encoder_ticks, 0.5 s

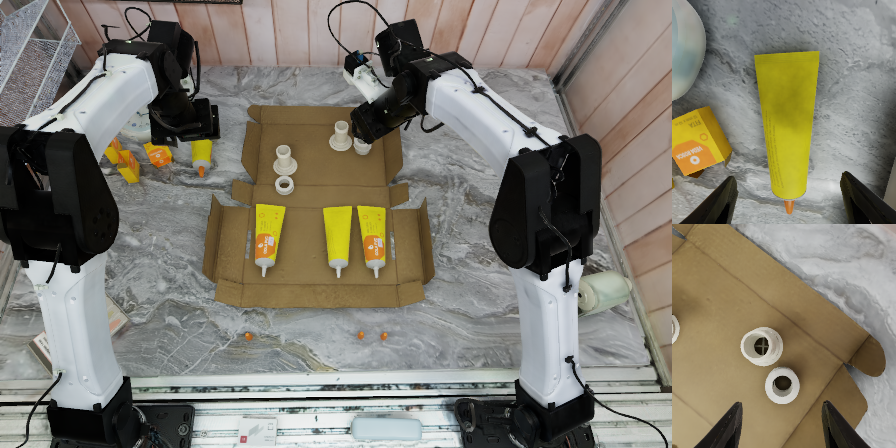R joints 21 133 118 -45 -8 -15, 524 -80 89, 39 30 -87, 61 -79 0, 56. L joints -6 132 115 -58 -3 -14, 507 257 64, 25 3 -97, 14 -99 1, 74. Camera -5 8 702, 45 -3 -89, -2 -100 3
2287,3567,3386,1538,1957,1874,56,1975,3550,3354,1383,2015,1893,74

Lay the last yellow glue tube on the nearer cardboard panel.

2287,3571,3391,1538,1957,1873,57,1973,3565,3327,1427,2012,1883,75
